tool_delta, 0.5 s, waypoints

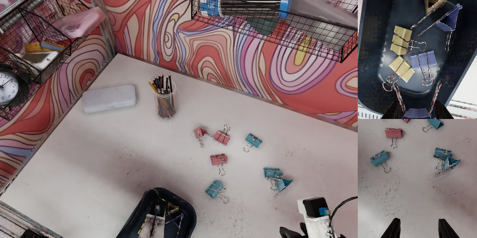R 260 570 56, -12 78 61, 98 1 19, 43. L -66 603 7, -1 99 17, 98 4 -19, 38. Camera 722, 0 85 53, 100 0 0

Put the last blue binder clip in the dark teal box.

R500500500500500500501 L489502497489502548477
